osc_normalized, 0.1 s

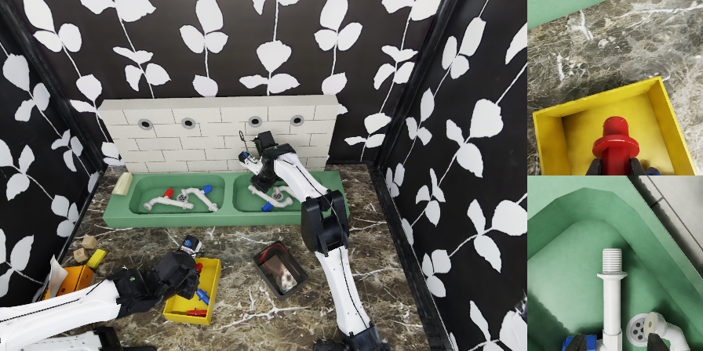R 521 -77 105, 35 20 -91, 76 -64 15, 44. L 203 122 98, 58 -23 -78, -38 -92 -1, 18. Camera -143 -71 889, 67 -1 -74, -1 -100 0

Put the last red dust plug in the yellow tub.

[0.000, 0.000, 0.000, 0.000, 0.000, 0.000, 0.07, -0.001, 0.001, -0.015, 0.000, 0.000, 0.000, 1.00]
